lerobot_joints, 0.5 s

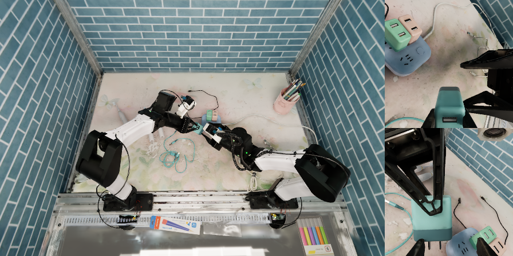R joints 44 80 23 41 -1 -24, 277 -31 141, 67 68 -29, 73 -56 40, 53. L joints -27 91 58 -17 43 -5, 288 22 151, 9 -82 -57, -66 -47 58, 26. Camera -157 50 930, 49 -2 -87, -2 -100 1
{"right_j1.pos": 44.1, "right_j2.pos": 80.5, "right_j3.pos": 22.6, "right_j4.pos": 41.3, "right_j5.pos": -1.3, "right_j6.pos": -24.4, "right_grip.pos": 57, "left_j1.pos": -27.4, "left_j2.pos": 91.4, "left_j3.pos": 57.6, "left_j4.pos": -16.6, "left_j5.pos": 43.0, "left_j6.pos": -4.8, "left_grip.pos": 28}

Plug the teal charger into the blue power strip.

{"right_j1.pos": 30.9, "right_j2.pos": 88.2, "right_j3.pos": 33.8, "right_j4.pos": 31.8, "right_j5.pos": -13.3, "right_j6.pos": -26.2, "right_grip.pos": 42, "left_j1.pos": -31.4, "left_j2.pos": 93.2, "left_j3.pos": 65.3, "left_j4.pos": -26.1, "left_j5.pos": 32.5, "left_j6.pos": -9.4, "left_grip.pos": 0}
